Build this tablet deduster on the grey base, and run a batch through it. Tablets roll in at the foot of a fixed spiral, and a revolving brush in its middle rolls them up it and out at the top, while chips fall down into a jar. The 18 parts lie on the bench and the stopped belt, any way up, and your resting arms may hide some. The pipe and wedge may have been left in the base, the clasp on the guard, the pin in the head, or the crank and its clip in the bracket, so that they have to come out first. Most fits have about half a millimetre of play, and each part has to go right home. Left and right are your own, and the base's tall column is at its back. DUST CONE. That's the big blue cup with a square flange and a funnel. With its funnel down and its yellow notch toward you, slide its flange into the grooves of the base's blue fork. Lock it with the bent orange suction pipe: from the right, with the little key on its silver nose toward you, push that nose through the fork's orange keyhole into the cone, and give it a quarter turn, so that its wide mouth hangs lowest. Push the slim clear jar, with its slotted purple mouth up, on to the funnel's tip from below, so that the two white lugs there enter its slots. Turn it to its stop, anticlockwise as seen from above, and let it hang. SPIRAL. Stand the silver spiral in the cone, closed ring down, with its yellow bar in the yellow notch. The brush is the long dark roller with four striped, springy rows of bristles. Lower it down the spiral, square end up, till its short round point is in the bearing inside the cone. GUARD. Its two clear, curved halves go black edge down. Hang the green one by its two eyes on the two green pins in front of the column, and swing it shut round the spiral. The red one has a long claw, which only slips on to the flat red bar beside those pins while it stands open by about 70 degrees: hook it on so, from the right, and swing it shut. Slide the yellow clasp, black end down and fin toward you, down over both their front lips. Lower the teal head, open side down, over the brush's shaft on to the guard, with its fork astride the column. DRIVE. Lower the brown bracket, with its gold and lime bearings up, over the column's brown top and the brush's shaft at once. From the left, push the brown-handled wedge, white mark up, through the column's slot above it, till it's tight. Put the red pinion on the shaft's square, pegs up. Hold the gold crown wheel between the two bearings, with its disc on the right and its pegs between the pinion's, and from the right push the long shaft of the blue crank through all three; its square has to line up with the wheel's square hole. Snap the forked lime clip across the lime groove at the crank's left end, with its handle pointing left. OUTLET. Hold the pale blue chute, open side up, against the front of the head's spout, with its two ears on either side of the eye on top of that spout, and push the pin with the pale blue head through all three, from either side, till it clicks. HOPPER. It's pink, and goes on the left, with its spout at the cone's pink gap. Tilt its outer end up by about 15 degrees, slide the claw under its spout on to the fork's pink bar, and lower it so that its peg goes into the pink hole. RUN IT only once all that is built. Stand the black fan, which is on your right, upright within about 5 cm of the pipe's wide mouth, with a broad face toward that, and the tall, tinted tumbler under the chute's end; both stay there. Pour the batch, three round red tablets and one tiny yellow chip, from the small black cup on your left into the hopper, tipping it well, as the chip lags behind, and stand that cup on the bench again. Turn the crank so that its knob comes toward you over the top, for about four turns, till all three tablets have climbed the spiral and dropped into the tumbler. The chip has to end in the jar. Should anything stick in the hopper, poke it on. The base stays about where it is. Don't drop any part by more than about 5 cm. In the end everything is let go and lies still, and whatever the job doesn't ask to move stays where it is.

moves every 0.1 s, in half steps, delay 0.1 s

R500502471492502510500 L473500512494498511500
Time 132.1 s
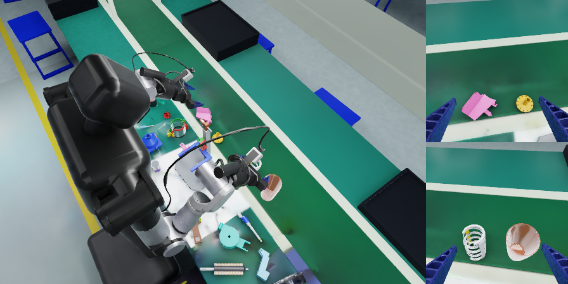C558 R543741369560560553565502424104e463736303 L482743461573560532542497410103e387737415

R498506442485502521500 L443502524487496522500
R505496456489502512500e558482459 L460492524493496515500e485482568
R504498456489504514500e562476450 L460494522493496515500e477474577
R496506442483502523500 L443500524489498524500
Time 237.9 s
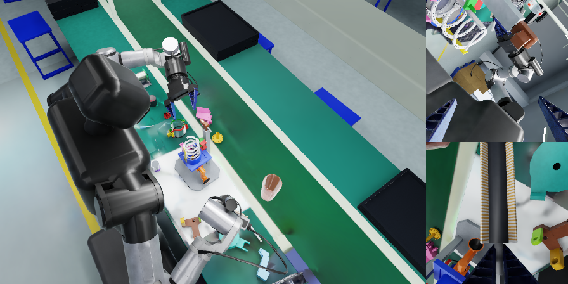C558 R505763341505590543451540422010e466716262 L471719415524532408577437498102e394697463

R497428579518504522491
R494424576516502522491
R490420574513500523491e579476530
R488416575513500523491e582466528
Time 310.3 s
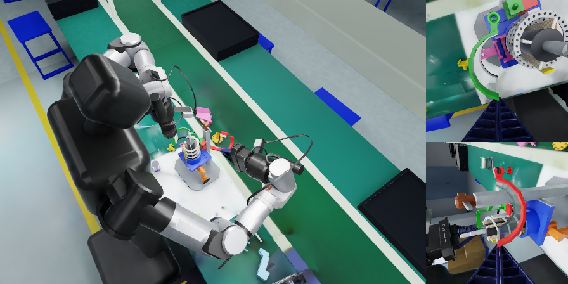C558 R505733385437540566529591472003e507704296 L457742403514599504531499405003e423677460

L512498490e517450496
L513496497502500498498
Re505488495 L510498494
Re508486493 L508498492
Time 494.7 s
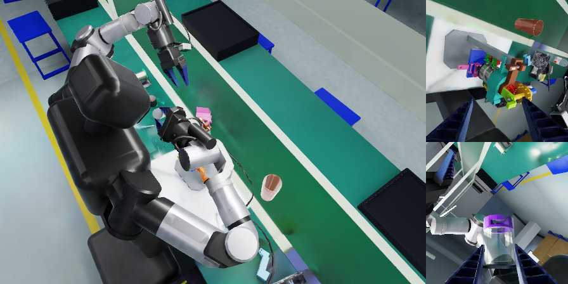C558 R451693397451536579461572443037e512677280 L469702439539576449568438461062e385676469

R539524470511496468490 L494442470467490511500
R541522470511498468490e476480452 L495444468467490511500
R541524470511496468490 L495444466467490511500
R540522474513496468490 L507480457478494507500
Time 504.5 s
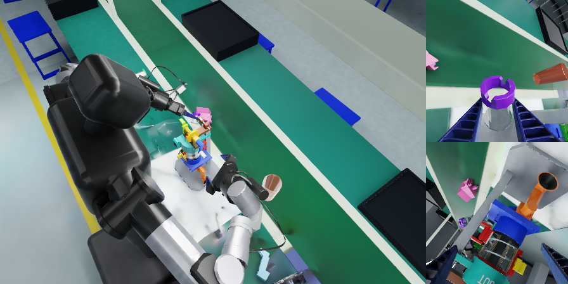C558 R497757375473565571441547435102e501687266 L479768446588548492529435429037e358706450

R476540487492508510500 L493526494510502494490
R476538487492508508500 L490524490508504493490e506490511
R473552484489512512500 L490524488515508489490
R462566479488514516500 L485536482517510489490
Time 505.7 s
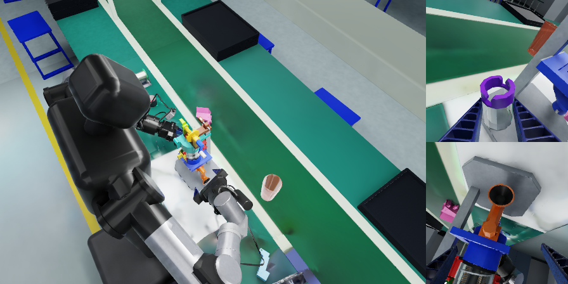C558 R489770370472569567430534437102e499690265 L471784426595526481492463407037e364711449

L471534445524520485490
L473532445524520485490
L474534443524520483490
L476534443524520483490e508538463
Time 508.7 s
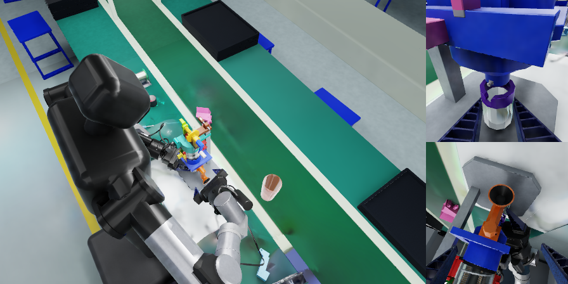C558 R489770370473569567430534437102e499690265 L477795396591514462462500408037e376728435

L503498497
L500496500
L500494502
L498494502
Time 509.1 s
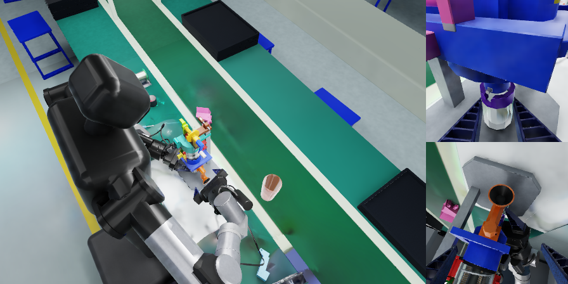C558 R489770370473569567430534437102e499690265 L478794396592514462462500408037e376728434

L498494502
L498494502
L500494502
L500492502
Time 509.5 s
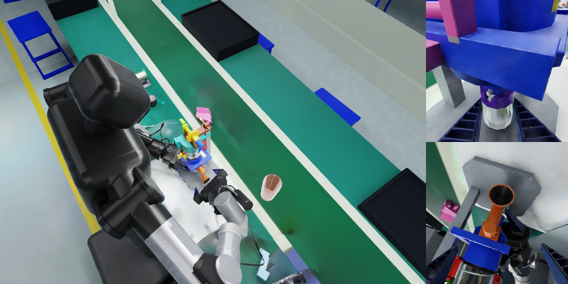C558 R489770370473569567430534437102e499690265 L478793396591515462462500408037e375727435

L500492502
L500492500
L500494500
L500494502
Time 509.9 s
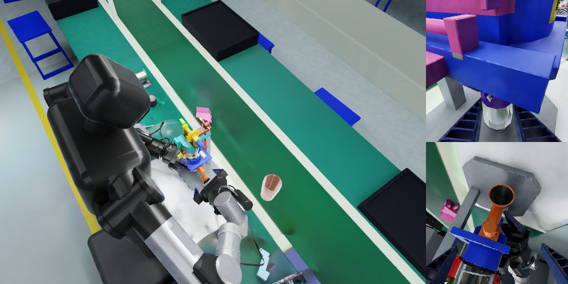C558 R489770370473569567430534437102e499690265 L478792396591515462462500408037e374727436

L500492502
L500492502
L500494500
L500494500
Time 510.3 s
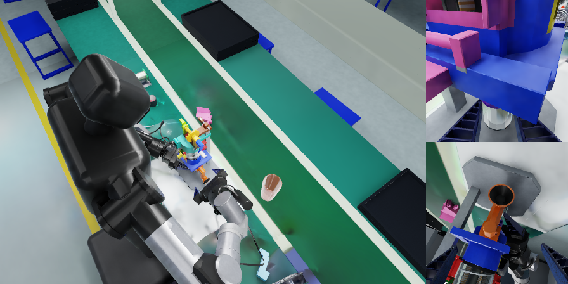C558 R489770370473569567430534437102e499690265 L478791396591515462462500408037e374727436

L500496502
hold
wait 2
L500500502500484500490
L500500502500470500490
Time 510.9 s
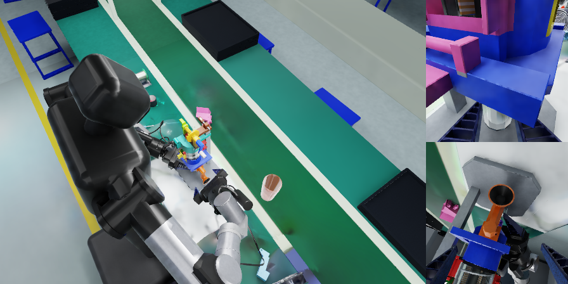C558 R489770370473569567430534437102e499690265 L478791396594515469469501405037e370728430

L500500502498464502490
L500500502498464500490
L500500502498464500490
L500500502498464502490
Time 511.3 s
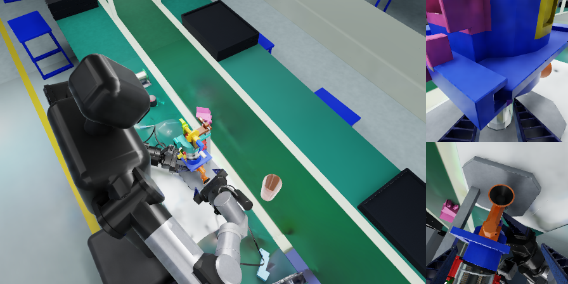C558 R489770370473569567430534437102e499690265 L478791396599514491491501400037e364731416

L500500502498466502490
L500500502498470500490
L500500500498484500490
hold
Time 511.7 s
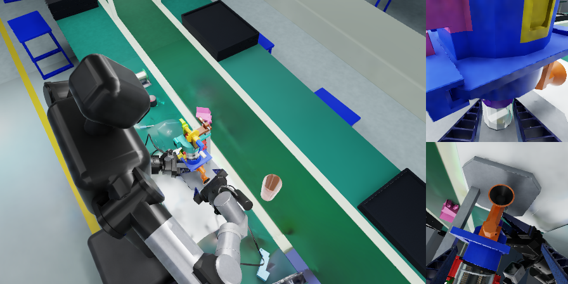C558 R489770370473569567430534437102e499690265 L478791397598515510510500400037e361733402

hold
hold
L500500500500500500514
L500500500500500500512
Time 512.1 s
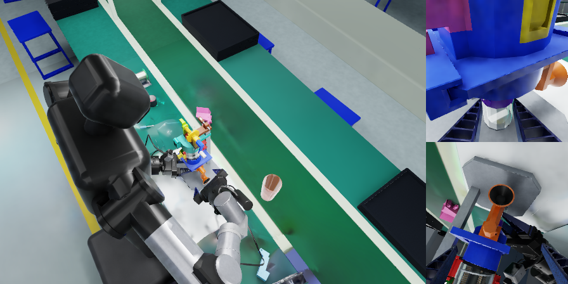C558 R489770370473569567430534437102e499690265 L478790397598515510510500400039e361733400

L500500500500500500509
hold
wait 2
L498502498500516500500
L499502496500530500500
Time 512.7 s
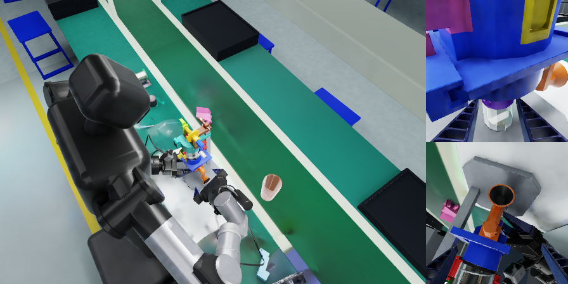C558 R489770370473569567430534437102e499690265 L478791396599515506506499400047e362732405

L500500500502536500500
L501498494502538500500
L501498496502538498500
L501500496502538498500
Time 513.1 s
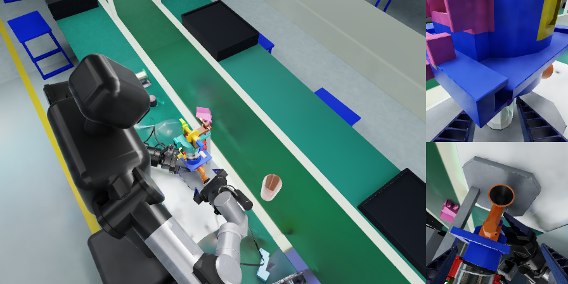C558 R489770370473569567430534437102e499690265 L478790396597514480480499402047e366730423

L498504498502534500500
L498504500502532500500
L496504499502520500474
L497504503504506501474
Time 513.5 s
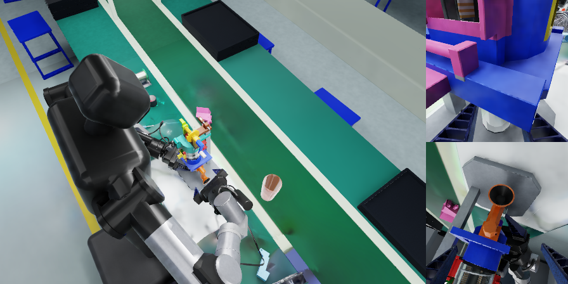C558 R489770370473569567430534437102e499690265 L478790396591514461460500408037e374727436

L496504499500500502484
L498504502500500502485
L498504502500500502485
L498504502
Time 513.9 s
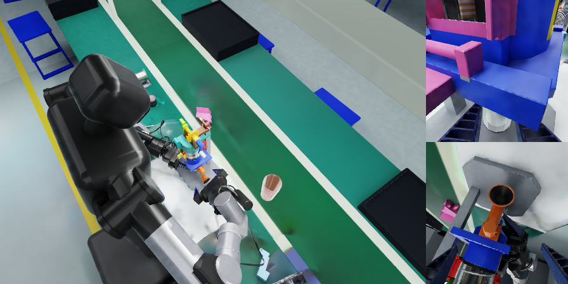C558 R489770370473569567430534437102e499690265 L478790396591514461460500408037e373727435

L498504502
L498504502
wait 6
L500502502500486500490
L500500502500470500490
L500500502500468502490
L500500502500474502490
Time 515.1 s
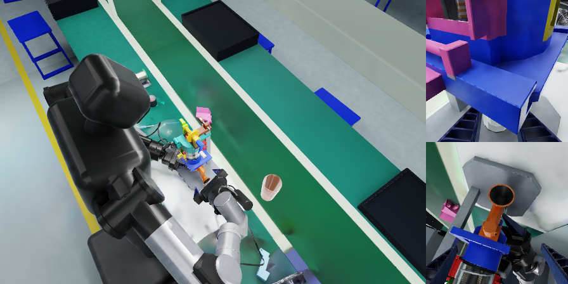C558 R489770370473569567430534437102e499690265 L478790396596515475475501403037e369729429

L500502500498482500490
L500502500498486500490
L500500500500488500490
L500500502500488502490
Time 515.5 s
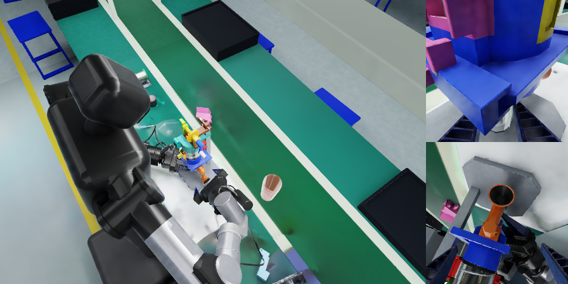C558 R489770370473569567430534437102e499690265 L478790396598515487487500401037e364731419

L500500500500488500490
L500500500500486500490
L500500500500486500490
L500500500498488500490
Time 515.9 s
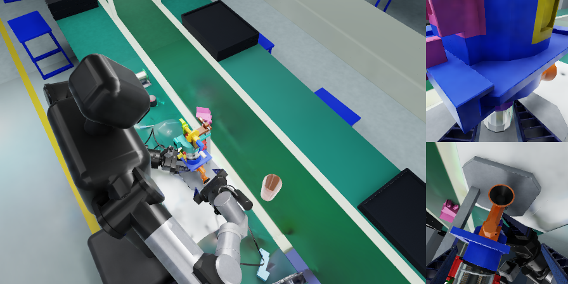C558 R489770370473569567430534437102e499690265 L478790397599515496495500400037e362732412

L500498500498488500490
L500498500500488500490
L500500500500488500490
L500500500500500500490
